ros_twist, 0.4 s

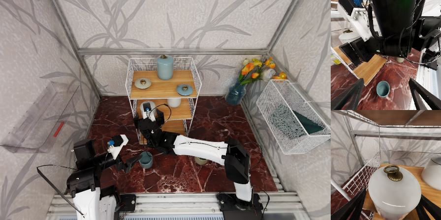R 348 146 289, 96 22 -18, 22 -97 2, 94. L 163 194 284, 56 -78 -28, -82 -58 -1, 94. Camera -118 66 880, 63 -1 -77, -1 -100 1

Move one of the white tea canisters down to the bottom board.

right_twist: {linear: {x: 0.003, y: -0.001, z: -0.001}, angular: {x: 0.01, y: 0.04, z: 0.00}}
right_gripper: {position: 0.095}
left_twist: {linear: {x: 0.000, y: 0.000, z: 0.000}, angular: {x: 0.00, y: 0.00, z: 0.00}}
left_gripper: {position: 0.095}
